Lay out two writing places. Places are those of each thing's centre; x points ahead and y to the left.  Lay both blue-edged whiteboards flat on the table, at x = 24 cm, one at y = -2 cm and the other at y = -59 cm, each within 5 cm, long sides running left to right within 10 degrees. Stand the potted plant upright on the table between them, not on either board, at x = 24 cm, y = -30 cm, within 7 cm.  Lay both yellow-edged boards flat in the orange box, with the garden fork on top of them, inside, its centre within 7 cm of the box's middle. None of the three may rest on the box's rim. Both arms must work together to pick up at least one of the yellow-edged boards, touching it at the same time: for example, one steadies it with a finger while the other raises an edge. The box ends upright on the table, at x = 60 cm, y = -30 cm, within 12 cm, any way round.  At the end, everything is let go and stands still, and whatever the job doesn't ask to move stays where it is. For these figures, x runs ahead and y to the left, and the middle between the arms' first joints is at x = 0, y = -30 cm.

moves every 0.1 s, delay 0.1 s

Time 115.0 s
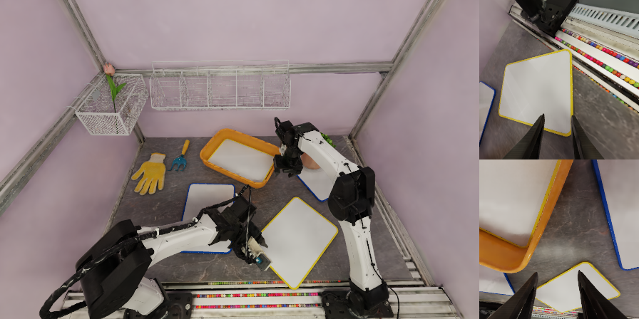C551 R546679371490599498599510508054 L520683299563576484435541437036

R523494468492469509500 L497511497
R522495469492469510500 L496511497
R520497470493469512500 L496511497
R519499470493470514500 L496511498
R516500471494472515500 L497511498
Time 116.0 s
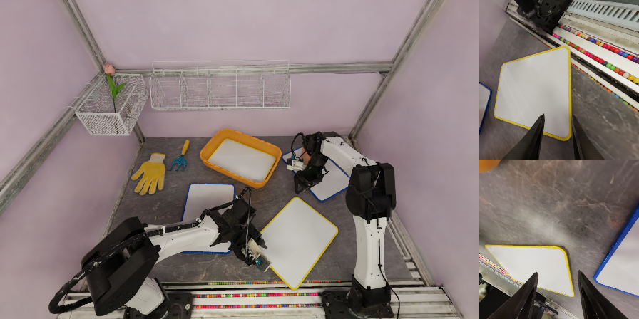C551 R563688358479594475578532554054 L520687299563576484434542437036

R499495486499490510500 L495508497
R500495487499491510500 L495508497
R499494489499492509500 L496508498
R498495487498492509500 L496508498
R498497486498492509500 L495508498
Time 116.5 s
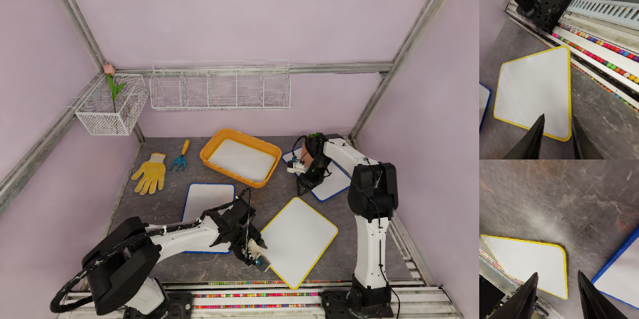C551 R566690357476593472570537561054 L520687299563576484434542437036

R497496486497494508500 L495507497
R495495488497496507500 L495507497
R494493489498498506500 L496505498
R493493489497498505500 L499502500
R494494489497499505500
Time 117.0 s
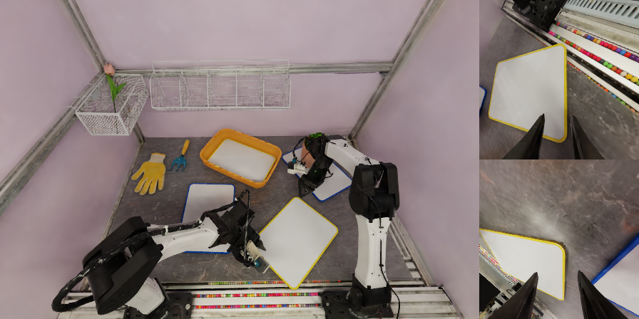C551 R566691356474592471566538564054 L519689298563576484434541437036

R494493489497499505500
R495493490497499504500
R496492492498500503500
R498492495
R499494497
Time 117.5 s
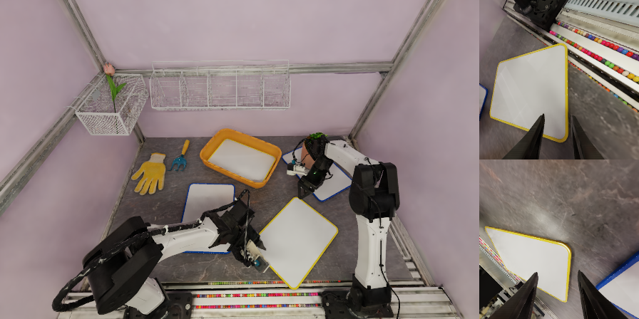C551 R565690354471590469564543563054 L519689298563576484434541437036

R500495499
hold
hold
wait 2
R500509497 L499508504
R500516495 L498515507
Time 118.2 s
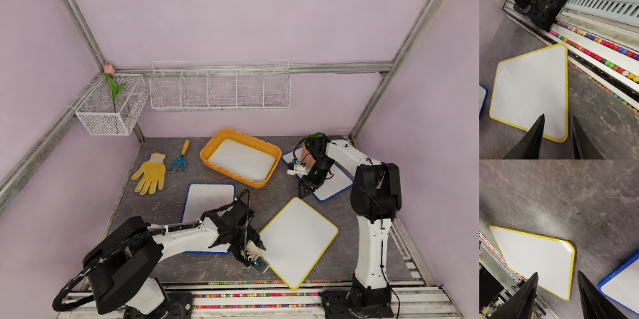C551 R565689353470590468564544563054 L519689298563576484434541437036

R499518496 L498516508
R498517503 L500513504
R498515508504500500500 L503509502501502497500
R498514508504500500500 L504507501501502497500
R498514506 L504506500501502497500
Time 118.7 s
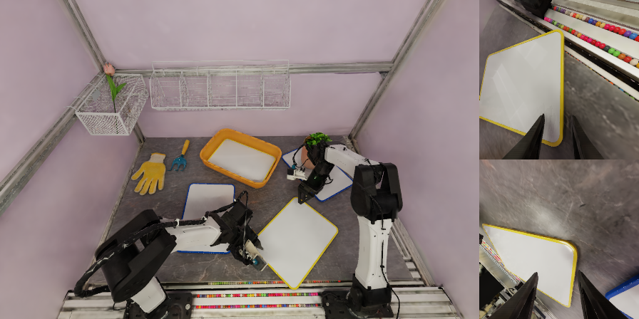C551 R565694351470590467564544563054 L517697300561577484434539436036

R498515505 L504505500501501497500
R498514505 L504504500500501497500
R498514504 L504504500
R498515503 L503504500
R498515502 L502505499
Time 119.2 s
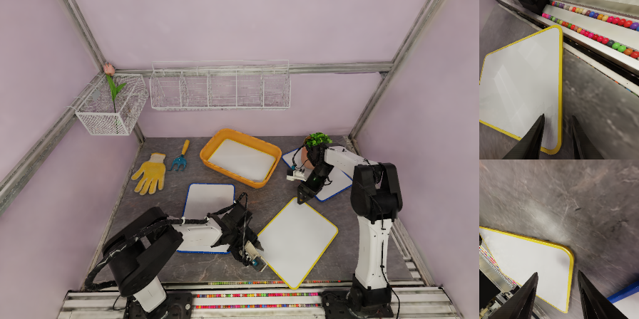C551 R565697351470590469564543564054 L518699301563576484435541436036

R498513503 L500505499
R498512503 L499505498
R498511502 L498506498
R499511502 L498506498
R498511501 L497506498
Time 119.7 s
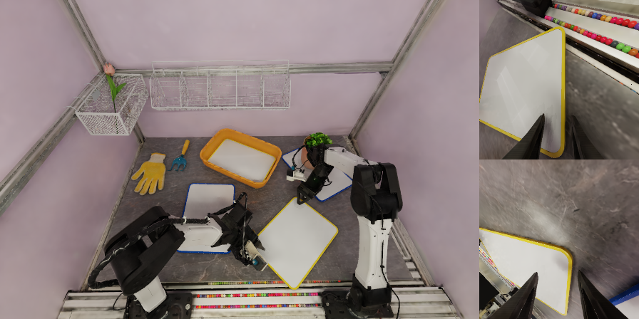C551 R565697352470591470564542564054 L519698301565575484435542437036

R499511501 L497506498
R499510500 L497506498
R500507499 L497505498
R500505499 L496505498
R500505499 L496505498
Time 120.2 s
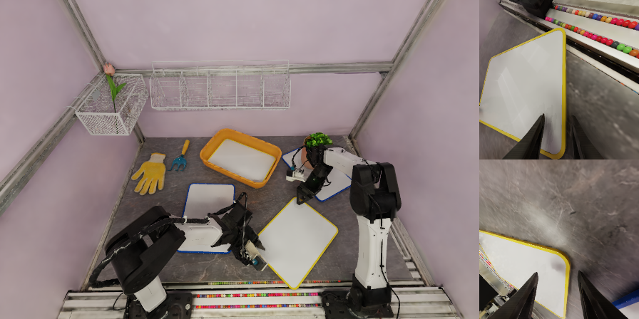C551 R565699352470591470564542564054 L519698301565574483435543437036

R500505499 L496505498
R500505499 L496505498
R501505499 L496505498
R501505499 L496505498
R500505499 L496505498
R500505499 L496505498
R500505499 L496505498
R500505499 L496505499
R498505497 L498505500
R496505495 L499504502
R495505494 L501504503
R494506492 L502504505
R493507491 L503504506501499503500
R492508490 L503504507501499503500
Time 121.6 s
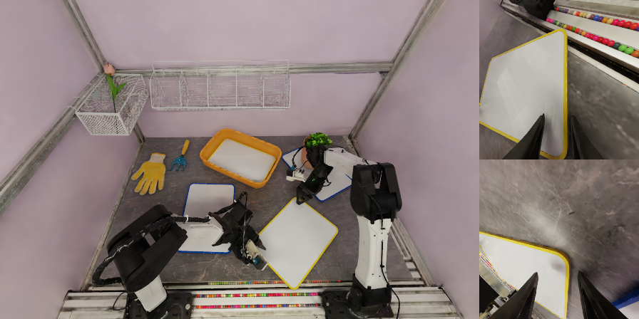C551 R565699352470591472565542563054 L520698301566573482435542437036

R492509490498498499500 L503504508501499503500
R492510490497498500500 L504503509501499503500
R492509490497497500500 L504503510502499504500
R492509490497497500500 L504503511502498503500
R492509490497497500500 L505503512503498503500
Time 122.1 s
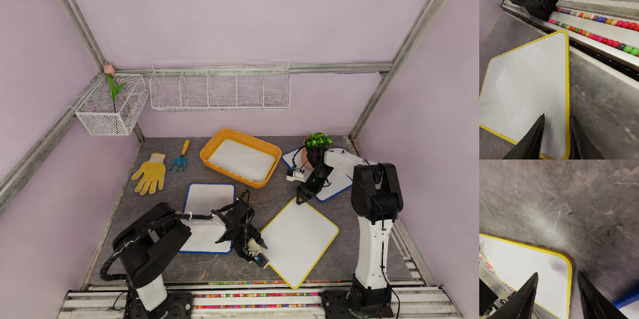C551 R565699352470591472566541563054 L522699302565573480435541436036

R492509490497497500500 L505503512504498503500
R492509490497497500500 L504503511504498503500
R492509490497497500500 L503503510504498503500
R492509490497497500500 L502503510504498503500
R492509490497497500500 L502503510504498503500
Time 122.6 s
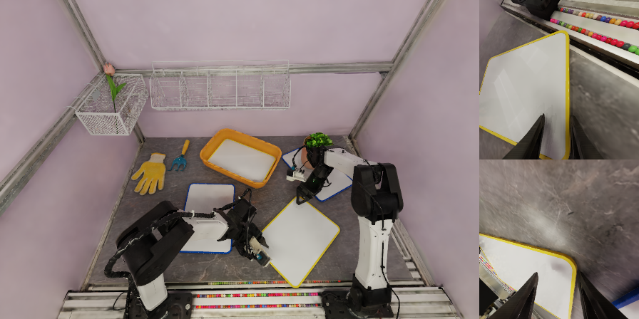C551 R565699352470591472566541563054 L523699303565573479434540436036

R492509490497497500500 L502503510504498502500
R492509490497497500500 L502503510505498502500
R492509490497497500500 L502503510505498502500
R492509490497497500500 L502503510505498502500
R492509490497497500500 L502503510505498502500
R492509490497497500500 L502503510505498502500
R492509490497497500500 L502503510505498502500
R492509490497497500500 L502503510505498502500
R492509490497497500500 L502503510505498502500
R493509490497497500500 L503502511505498502500
R492509490497497500500 L504502512505498502500
R492509490497497500500 L505501513505498502500
R492509490497497500500 L506501514505498502500
R492509490497497500500 L505499513505498502500
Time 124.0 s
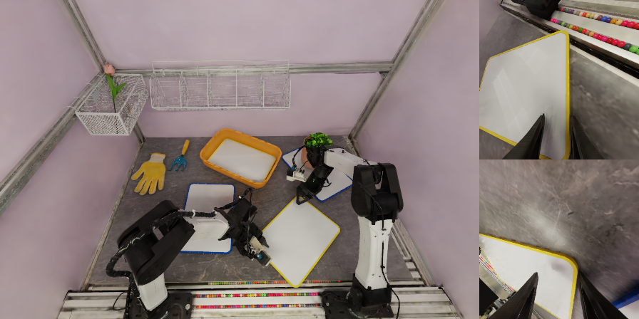C551 R565699352470591472566541563054 L523699303564574479434539436036

R492509490497497500500 L505498513505498502500
R492509490497497500500 L505495513506498501500
R492509490497497500500 L505493513506498501500
R492509490497497500500 L505491513506498501500
R492509490497497500500 L505489513506498501500
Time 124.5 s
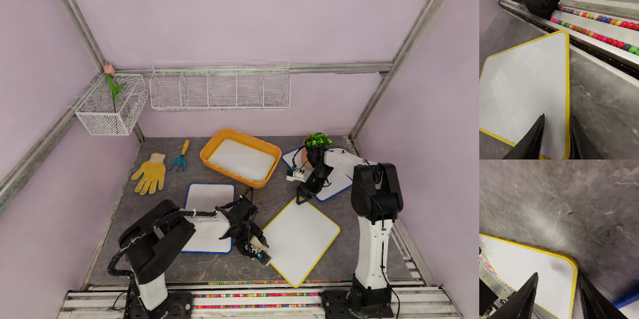C551 R565699352470591472566541563054 L523699303563574478433538436036

R492509490497497500500 L505488513506498500500
R492509490497497500500 L505486512506498499500
R492509490497497500500 L505486511506498499500
R492509490497497500500 L505486511505498499500
R492509490497497500500 L505486511505498499500
R492509490497497500500 L505486512505498499500
R492509490497497500500 L505486511505498499500
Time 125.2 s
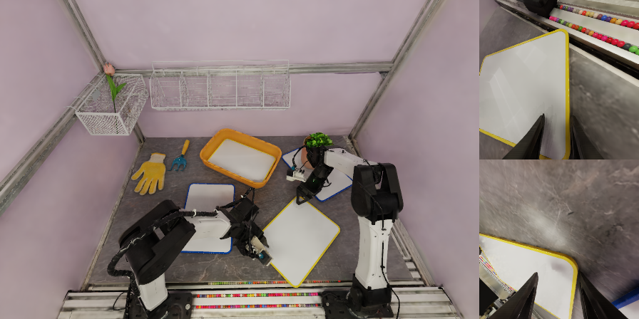C551 R565699352470591472566541563054 L523699303562575478433537436036

R492509490497497500500 L505486511505498498500
R492509490497497500500 L506487511505499498500
R492509490497497500500 L507487510505499497500
R492509490497497500500 L508487508504500496500
R492509490497497500500 L509487507504500494500
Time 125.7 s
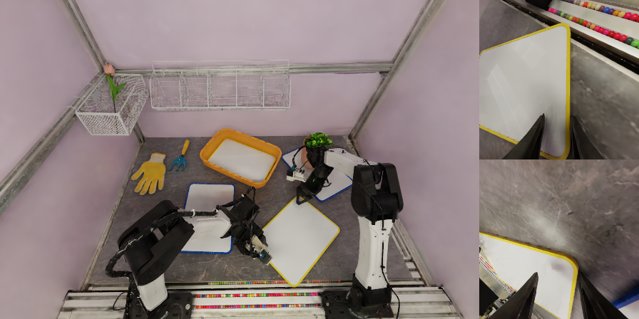C551 R565699352470591472566541563054 L522699304559579481432535435036

R492509490497497500500 L510488506503501494500
R492509490497497500500 L510489505503501494500
R492509490497497500500 L510491505502501494500
R492509490497497500500 L509491505502501495500
R492509490497497500500 L509491505502501495500
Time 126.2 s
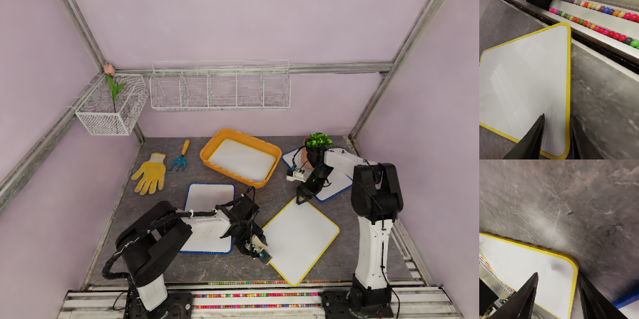C551 R565699352470591472566541563054 L522698304559578481432536435036

R492509490497497500500 L509492506502500495500
R492509490497497500500 L508493506503500495500
R492509490497497500500 L507494506503500496500
R492509490497497500500 L507494507503500496500
R492509490497497500500 L506495507504500497500
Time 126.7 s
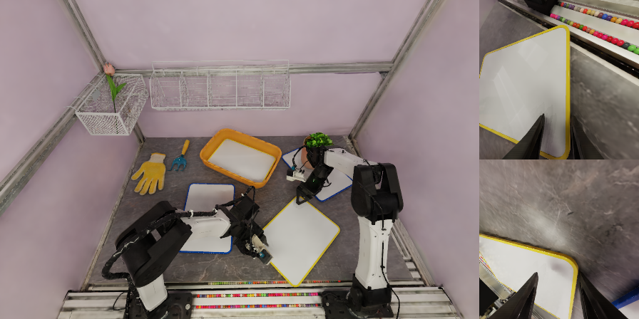C551 R565699353470591472566541563054 L522697304560577480433536436036

R492509490497497500500 L506496507504500497500
R492509490497497500500 L505496507504499497500
R492509490497497500500 L505496507504499497500
R492509490497497500500 L505496507504499497500
R492509490497497500500 L505497507504499498500
R492509490497497500500 L505497508504499498500
R492509490497497500500 L505497508504499498500
R492509490497497500500 L505497508504499498500
R492509490497497500500 L505497508504499498500
R492509490497497500500 L506496508505499497500
R492509490497497500500 L507495509506499496500
R492509490497497500500 L507494510508499494500
R492509490497497500500 L507493511509499492500
R492509490497497500500 L507492511511499490500
R492509489497497500500 L506492511513499489500
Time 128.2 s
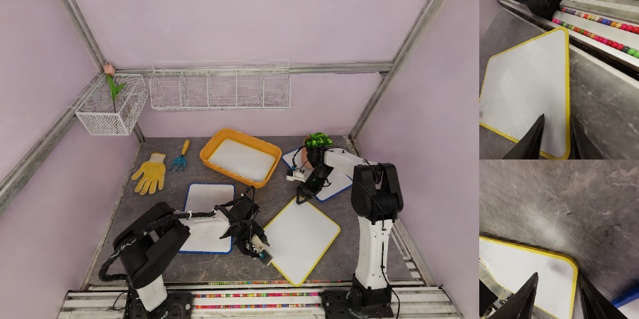C551 R565699353470591473566540563054 L523695303563575481434540437036

R492509489496497500500 L506490512514498488500
R492509489496497500500 L506489513516498487500
R492509489496497500500 L506487513517498486500
R491509488496497501500 L505486513518498486500
R491509488496497501500 L505484513519497486500
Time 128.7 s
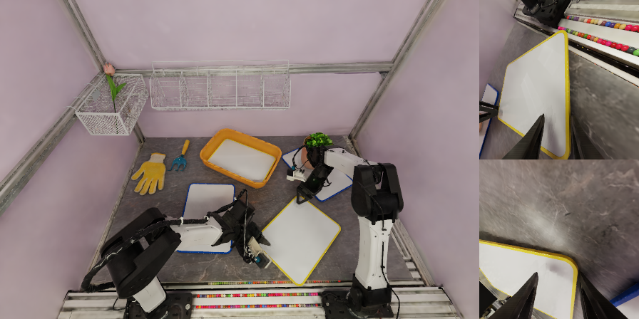C551 R565699353470592473567540563054 L524692303573567488440555442036

R491509488496497501500 L504483514519497485500
R491509488496497501500 L503483514520497485500
R490509487495497501500 L502485514519496486500
R490509487495497501500 L499488514519495488500
R490509486495497501500 L493497508514495491500
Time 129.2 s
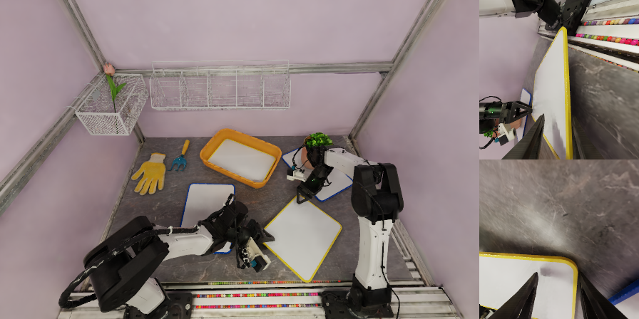C551 R565699354471592474567539564054 L529678308589546503459582460036

R490509486495497501500 L486512497508496496500
R492509487495497501500 L486515497507496497500
R493509488495497500500 L488512497507496496500
R494509488496497500500 L489512498507496495500
R495509489496497499500 L489514498506496496500
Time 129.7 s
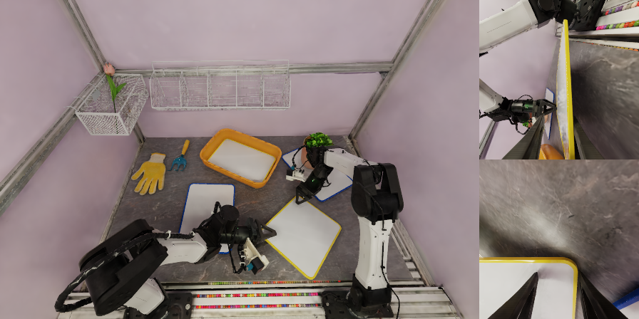C551 R564698353468591473566542563054 L528673307595531509473593474036

R496510490497497498500 L490516499505496497500
R497510490497497498500 L491518499503496499500
R497510491497497497500 L491518500502496500500
R497510491497497497500 L491519500500496502500
R497511491497497497500 L491520500498496504500
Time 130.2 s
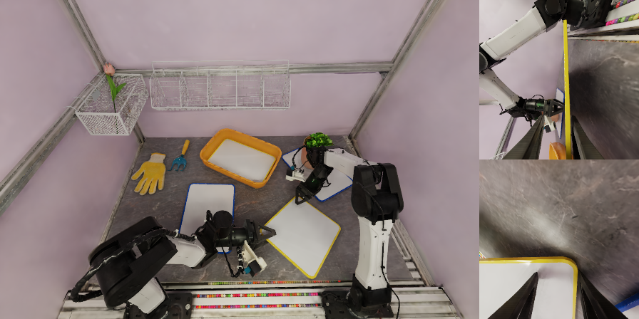C551 R563698352467590473565543563054 L528671307597520512482597483036

R498511491497497497500 L491523500496496506500
R498511491497497497500 L491525499495496507500
R498512491497497497500 L491527499495496507500
R498512491497497497500 L491527499495496507500
R498512491497497497500 L491526499495497507500
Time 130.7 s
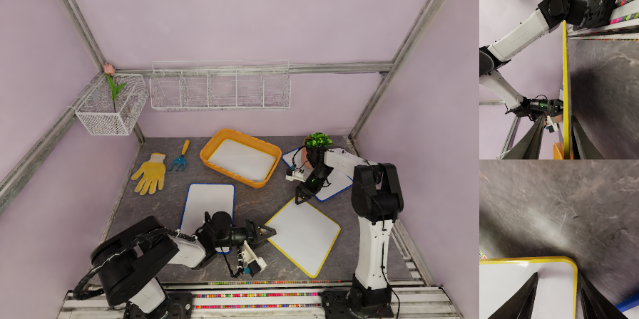C551 R563698352467590473565543562054 L528671307598519512483597484036

R499511492497496496500 L492522500495497507500
R499510492497497496500 L495516500496497506500
R499510492497497497500 L496514499496498505500
R499510492497497497500 L496513497496499505500
R499510492497497497500 L497512495496501504500
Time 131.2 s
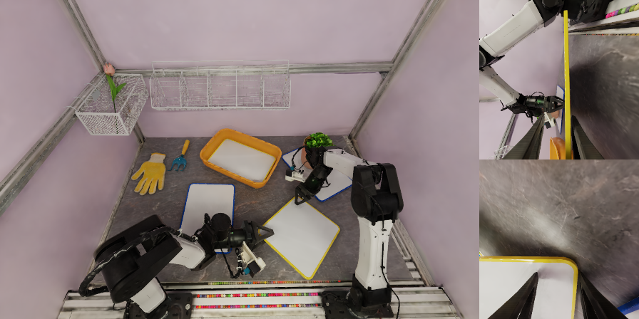C551 R563699352467590473565543563054 L526674308596521516481597483036

R499510492497497497500 L498511494496502504500
R499510492497497497500 L499507495497502502500
R499509492497497497500 L500505496498502501500
R499510492497497497500 L500502496
R499510492497497497500 L500501496
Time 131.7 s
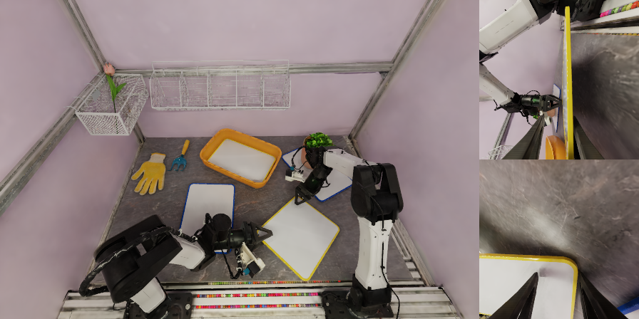C551 R563699352468591473565542563054 L525676308595525516478596480036

R499509492497497497500 L501500497
R499509492497497498500 L501500497
R499510492497497498500 L501499498
R499509492497497498500 L501499498
R499509492497497498500 L501498499
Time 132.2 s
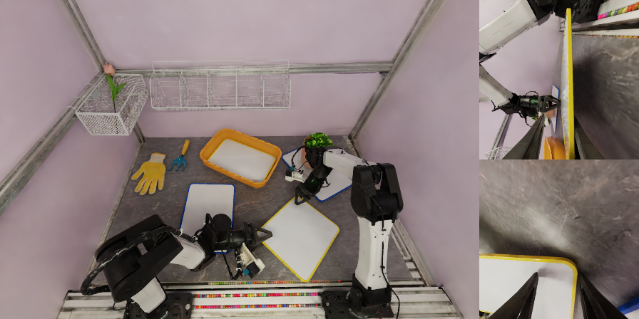C551 R563699352468591473565542563054 L525677307596525515478595480036

R499509492497497498500
R499509492497497498500
R499510492497497498500
R499510492497497498500 L500501500500500500488
R499509492497497498500 L499503499500500500488
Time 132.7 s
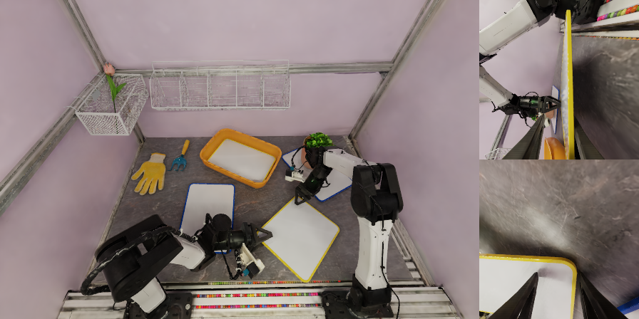C551 R563699352468591473565542563054 L525677307596525515478595480031

R499509492497497498500 L499506499500500500481
R499509492497497498500 L498507499500500499487
R502504498497497498500 L499505499501500499482
R504498503497497498500 L499502500501500498488
R508489500497497498500 L500498501502500498495
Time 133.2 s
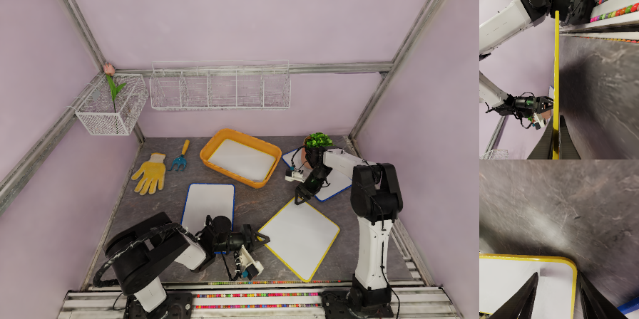C551 R563698352468590471565543562054 L525680306596526514477595479006

R511481497499497498500
R515471494 L499490500
R518461493 L499481500
R519450491 L499471501
R521441492503500498500 L500463503
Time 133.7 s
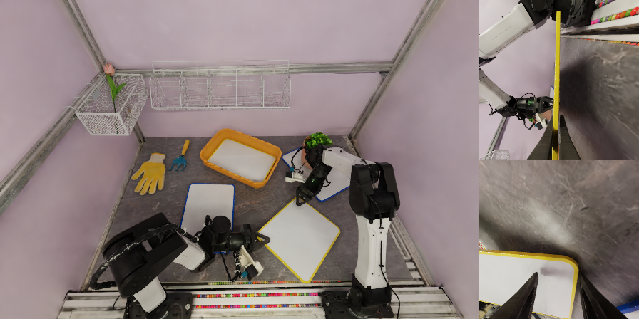C551 R565696349469588464564547561054 L524678305596527513476595478006

R518448498506500498500 L502469504
R513459501506499498500 L503478506502498498496
R510471501505499498500 L503487506
R509477502505499498500 L503488506502498498496
R509478504505499498500 L504485507503498497496
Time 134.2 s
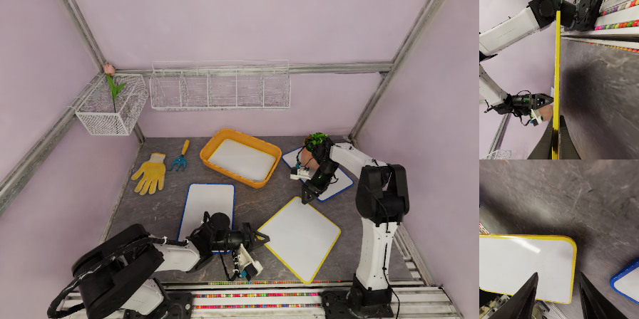C551 R567688347469588465564547561054 L524674305595529512475594477006

R509478504506499498500 L504483507504498496496
R508480505506499499500 L504482507504498496496
R506484503504500499500 L504484506504499496495
R503492502 L503489504503499497496
L501496502
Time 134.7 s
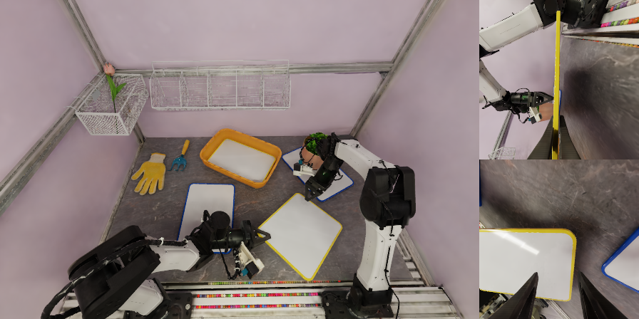C551 R569682349471591469564542564054 L525671306596526514477595479006

R500503499
R499503500
R499503500
R499503500
R499503500
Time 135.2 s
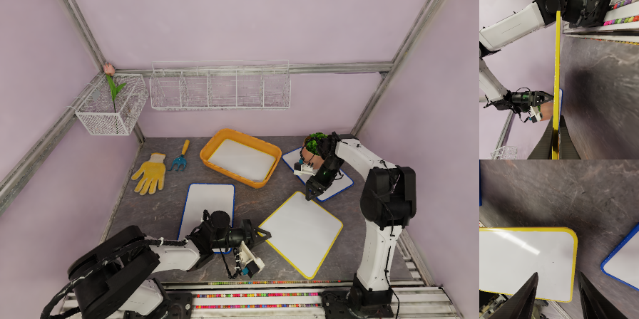C551 R569682349471591469564542564054 L525670307596525515478595479006

R499503500
R499503500
R499503500 L500502499
R499503500 L500502499
R499503500 L500502499
R506490500504505498500 L499502499
R513477500507511496500 L499502499
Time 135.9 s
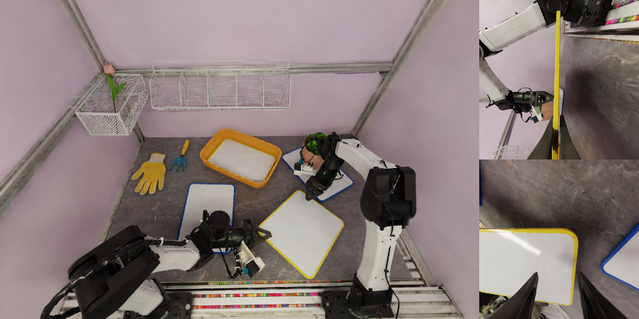C551 R569682349471591469565542563054 L525670307596524515479596480006

R519465500512516494494 L499502500
R524454501516519492494 L499502499
R524453501518521492494 L497492500499494501496
R522460501517521492500 L494481501499488501496
R521469500516521493494 L491470505499481501496
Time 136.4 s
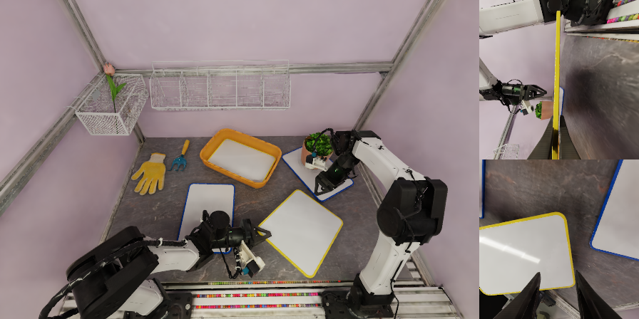C551 R576668347473596489579528554045 L524667307595524519480596480006

R520473501516521493495 L489467508499476501496
R519476501516521494492 L487475515497472503496
R519476501517521495494 L486481520495469505496
R518479501517521496491 L486482527495468505496
R518481501518521496494 L486478530497467504496
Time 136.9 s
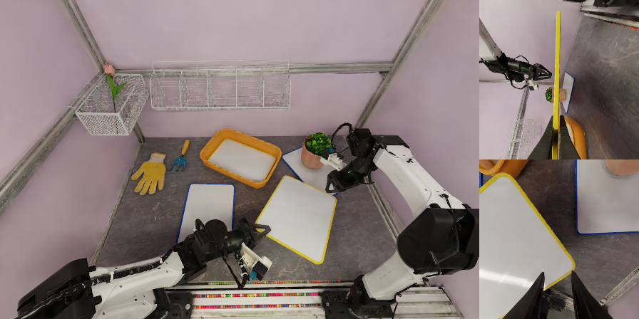C551 R582660344479597509591516537033 L522654308587523544487596476006

R516484501518520496491 L486478533498466502496
R515486502518520497493 L486479533499466502496
R514488502517520498490 L486481535499466501496
R513490502517519498493 L487484538500466501496
R511493501516519499490 L488489541500466501496
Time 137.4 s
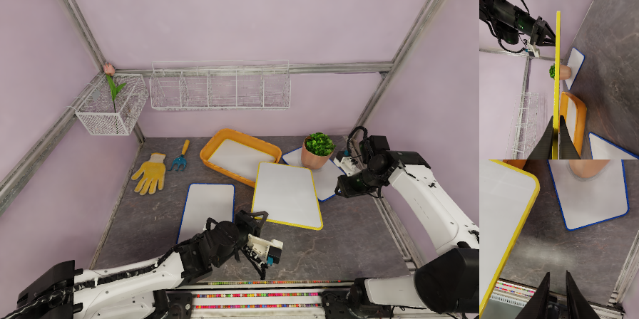C551 R586658339486595526598510518018 L520646318566524571495596472006

R510495500515518499493 L488492541500467501496
R509497499514517500493 L489494542500467501496
R507498499513516500500 L490494543501468500496
R505500498511514500500 L490498544501468500496
R503500497510513500500 L490501545501469500496
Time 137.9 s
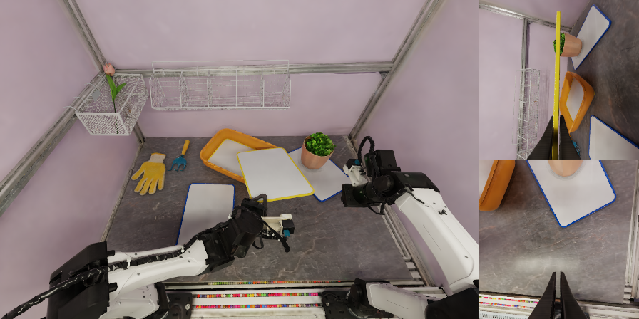C551 R589660333491593535600509500005 L520646332537525589504596471006

R501502496508511500495 L489504547501469501496
R499502495507510500495 L489506548501469501496
R498502494505509500500 L489509547501471501496
R497502493503508500500 L490511546501472502496
R496501493500506500500 L490513544500473503496
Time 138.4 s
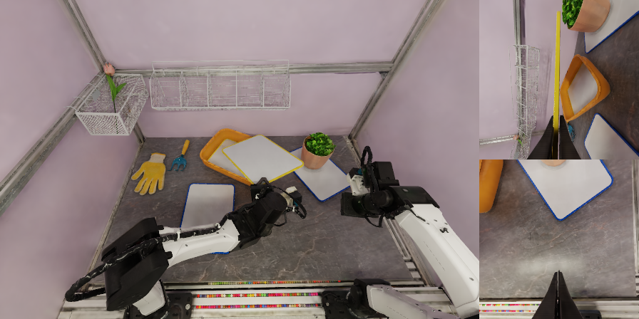C551 R587664328494593536599510491000 L521649350507524597515596475006

R496501490498505499500 L490514543500474503496
R495500488495503499500 L490515542499475504496
R495499486494502498500 L489516541499476505496
R495494487493501498500 L489516538499478506496
R495490491494501497500 L488516531498480506496
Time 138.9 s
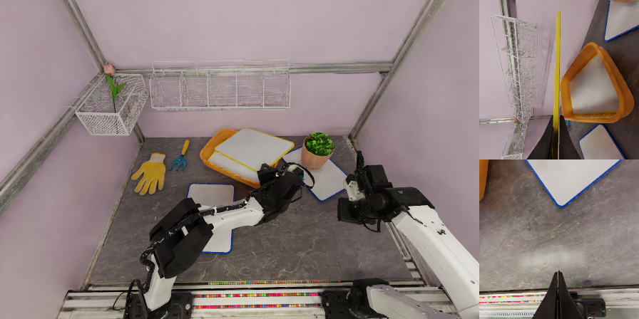C551 R584666321494597525599509488000 L524653369483524596523595480006

R496488494496501498500 L488514525498482507496
R498491497498501498500 L487511514498486507495
R501493499 L486509511498488508496
R501493502 L485509509498488509496
R501493504503501498500 L487508511498488509496
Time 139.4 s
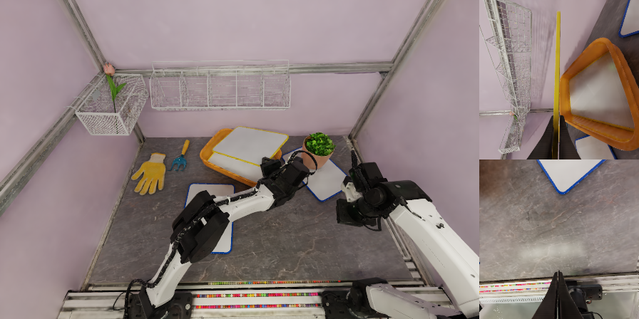C551 R583664318495599517599507488000 L525656377473525593527595482006

R501492506504501498500 L486508510498489509496
R501493507504501498500 L485509508498490509496
R501493507504501499500 L485508507498490509496
R500493507504501499500 L486508507499490509496
R500493507504500499500 L486507508499490509496
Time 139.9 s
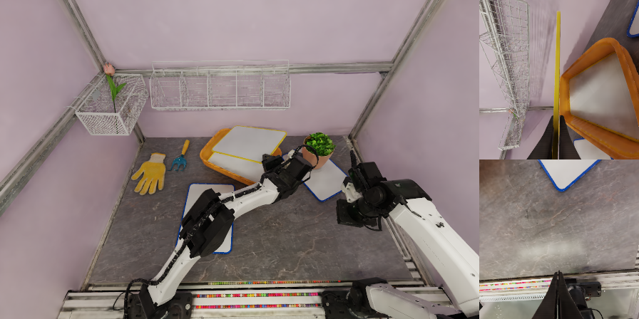C551 R583663317496599516599506488000 L525656381468526591529594483006

R500494506504500499500 L485507504499491510496
R501496504503500499500 L484506501498492510496
R501498503 L484506499498493510496
R500498503 L485504499499493509496
R499498503 L486504500499493509496
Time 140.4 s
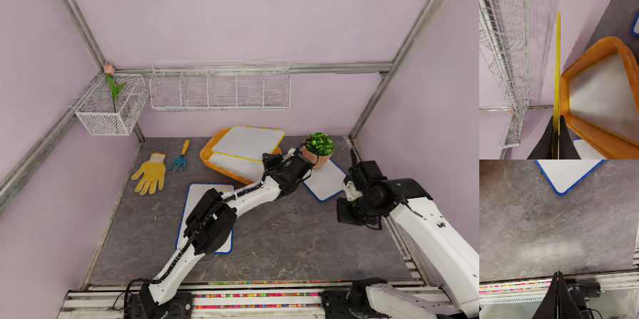C551 R583662318497598517599505488000 L525657382466527590528594483006

R499498502 L486504500500493509496
L487504499499494508496
L489503498499495507496
L493501498500497504496
L497499499
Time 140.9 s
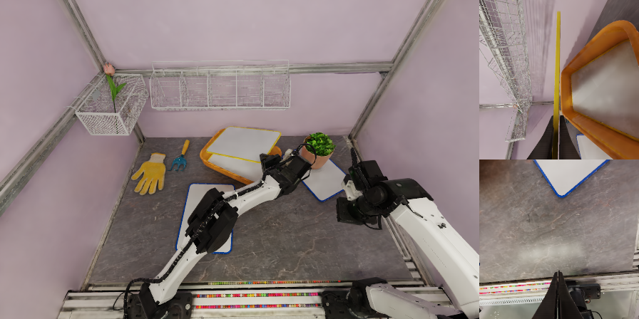C551 R583662319497598519599505488000 L522658383459525588522596483006

hold
hold
hold
hold
L500508496
L499515491500500500496
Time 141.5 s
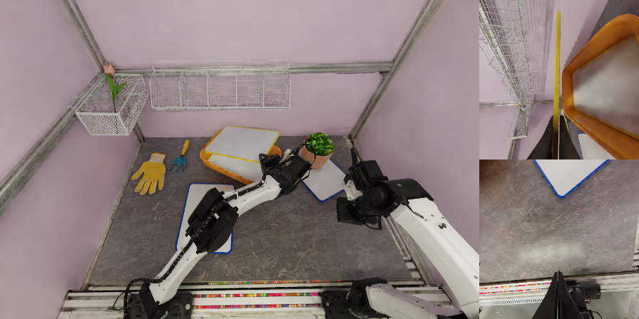C551 R583662319497598519599505488000 L521659382459524588522596484006

L498522492
L500521494
L502519498502500497496
L503521499503500496496
L503526499502500497496
